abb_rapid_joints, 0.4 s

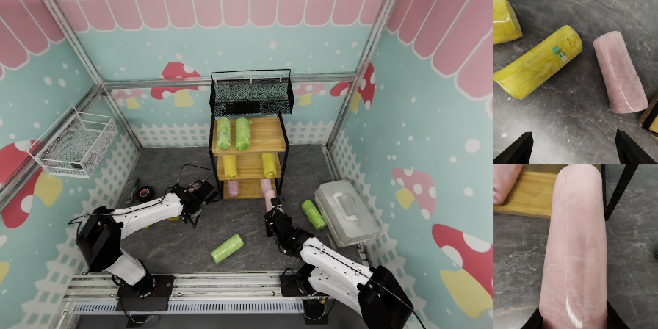R joints 39 52 21 -16 22 21, 234 -195 78, 71 10 -69, 16 -99 2, 41. L joints -45 92 62 -49 -32 -86, 285 156 97, 47 28 -83, 68 -72 14, 80. Camera -143 -94 893, 64 1 -77, 0 -100 -2
T_ROB_R: MoveAbsJ [39.0,52.5,20.5,-16.0,22.2,21.1], vmax, fine, tool0;
T_ROB_R: g_MoveTo 40.7;
T_ROB_L: MoveAbsJ [-44.6,92.4,62.3,-49.2,-31.5,-85.9], vmax, fine, tool0;
T_ROB_L: g_MoveTo 79.7;

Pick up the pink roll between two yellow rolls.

T_ROB_R: MoveAbsJ [48.4,62.9,19.2,0.6,35.5,27.9], vmax, fine, tool0;
T_ROB_R: g_MoveTo 0.0;
T_ROB_L: MoveAbsJ [-27.3,97.8,72.8,-58.9,-14.6,-82.4], vmax, fine, tool0;
T_ROB_L: g_MoveTo 79.9;
